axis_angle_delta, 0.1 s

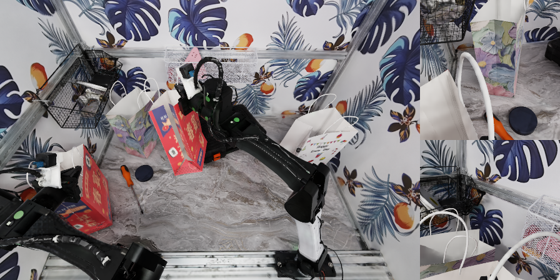R 448 136 431, 74 67 -1, 67 -73 11, 3. L 214 428 303, 94 -7 -33, -9 -99 -6, 3. Camera -73 44 808, 63 -2 -78, -1 -100 2

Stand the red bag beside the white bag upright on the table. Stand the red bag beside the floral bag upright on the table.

right position: -0.5 0.5 -2.8; rotation: -0.31 0.94 0.16 6.4; gripper: 0.0
left position: 0.0 -0.7 0.4; rotation: -0.43 -0.60 -0.68 2.4; gripper: 0.0
